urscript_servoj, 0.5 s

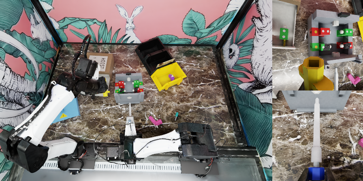R joints 94 109 68 -48 50 88, 108 38 72, 76 6 -65, 7 -100 0, 21. L joints -21 72 66 -55 7 -30, 276 172 195, 39 -30 -87, 3 -94 34, 20. Camera -97 6 875, 47 1 -88, 2 -100 0
servoj([1.6399, 1.9020, 1.1919, -0.8302, 0.8659, 1.5405]) # right
rq_move(198) # right
servoj([-0.3687, 1.2617, 1.1529, -0.9512, 0.1149, -0.5274]) # left
rq_move(201) # left

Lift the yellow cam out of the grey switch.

rq_move(255) # right
servoj([-0.3375, 1.1741, 0.8132, -0.6891, 0.1946, -0.5140]) # left
rq_move(255) # left
